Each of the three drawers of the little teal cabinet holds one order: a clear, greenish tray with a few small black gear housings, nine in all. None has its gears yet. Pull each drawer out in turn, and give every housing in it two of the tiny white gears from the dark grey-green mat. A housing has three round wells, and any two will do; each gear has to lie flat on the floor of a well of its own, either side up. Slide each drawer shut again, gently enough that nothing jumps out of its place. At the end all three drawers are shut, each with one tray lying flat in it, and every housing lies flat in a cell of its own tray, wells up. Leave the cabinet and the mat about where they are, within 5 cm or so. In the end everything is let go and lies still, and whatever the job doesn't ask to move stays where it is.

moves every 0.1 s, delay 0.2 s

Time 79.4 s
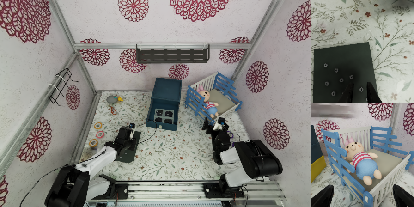C550 R589684374514504599599501486094 L461712350519581555594500467021

L499507494
L499504495
L499505495499501499500
L499505495
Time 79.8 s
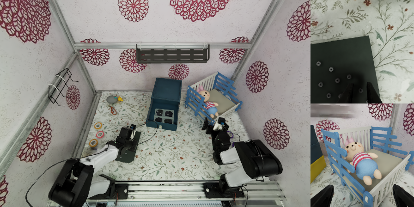C550 R589684374514504599599501486094 L461715349518583552594500466021

L498506495
L498506494
L498507494
L498507493498501500500
L498507493
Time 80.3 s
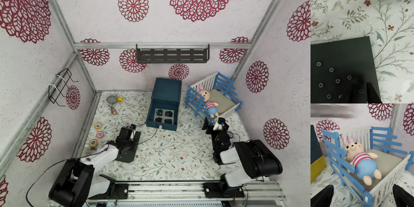C550 R589684374514504599599501486094 L461715349518583552594500466021

L498509493497501500500
L498510492496501500500
L498510492496501500500
L498508493497501500500
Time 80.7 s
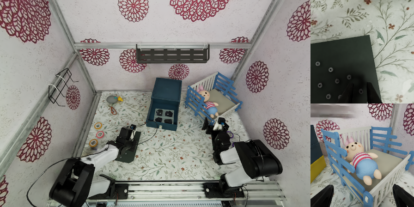C550 R589684374514504599599501486094 L460716349518584551594500466021

L498506494
L498505494
L498504494
L499504494
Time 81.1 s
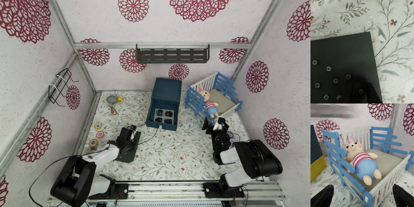C550 R589684374514504599599501486094 L460717348518585550594500466021

L499504494
L499504494
L499503495
L500501498
hold
